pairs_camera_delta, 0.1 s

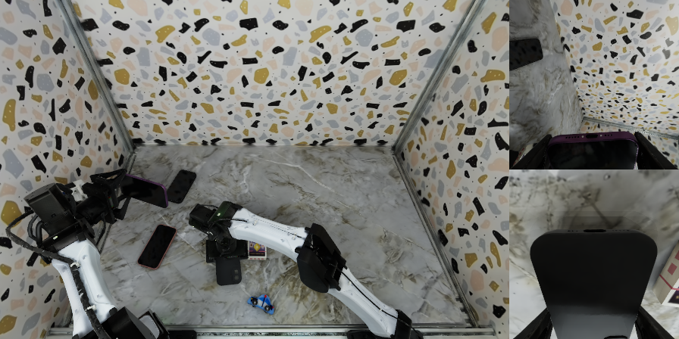R -84 277 883, -4 65 76, 99 -8 11, 74. L -340 40 737, 33 -51 79, 7 -83 -56, 72. Camera 889, 1 -65 -76

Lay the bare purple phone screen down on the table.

R: position x=+9 y=+5 z=-5 rotation rx=-0.9 ry=+1.3 rz=-1.8 grip=-11 | L: position x=+0 y=+0 z=+0 rotation rx=-0.1 ry=+0.0 rz=+0.0 grip=-10
